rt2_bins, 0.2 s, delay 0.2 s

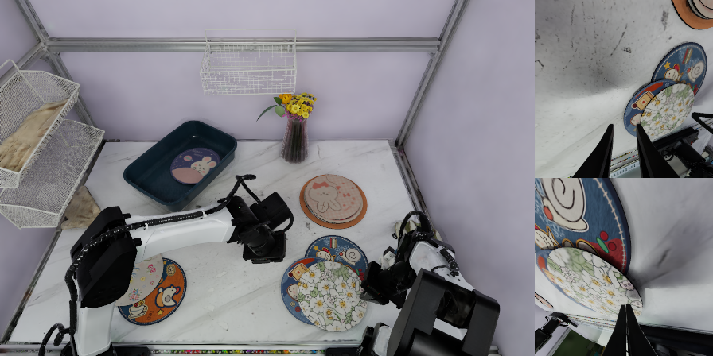R 149 -314 37, 2 38 -93, -49 -81 -34, 0. L 231 -88 76, 8 -32 -94, -7 -95 31, 27. Camera -129 -74 824, 64 1 -76, 0 -100 0

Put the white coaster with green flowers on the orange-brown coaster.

0 128 128 128 128 128 128 255 119 120 121 130 132 123 180
